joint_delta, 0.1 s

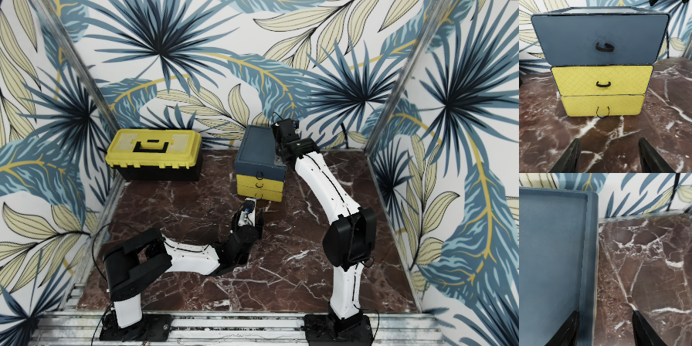R joints 22 113 114 -56 24 23, 488 -176 247, 63 -16 -76, -17 -98 6, 47. L joints -61 109 51 39 -48 -14, 334 -43 142, 95 -22 -24, -22 -97 1, 53. Camera -102 -60 920, 61 0 -79, 0 -100 1

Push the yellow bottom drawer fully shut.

R501459503531512501501 L496479491477480493499
